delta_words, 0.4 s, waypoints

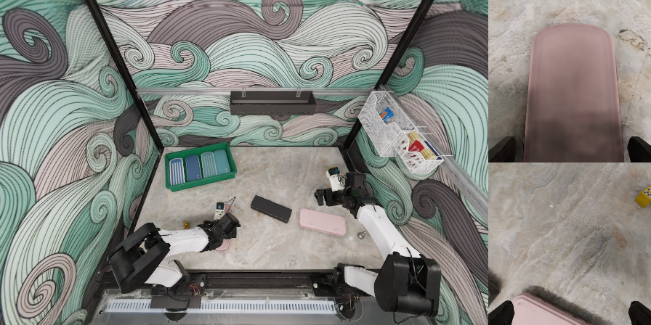R 359 747 456, -12 75 65, 98 1 18, 94. L -107 873 363, 0 79 61, 100 1 -1, 93. Camera 895, 0 76 65, 100 1 0

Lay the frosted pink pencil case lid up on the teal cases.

R right 0 open 1 L close 41
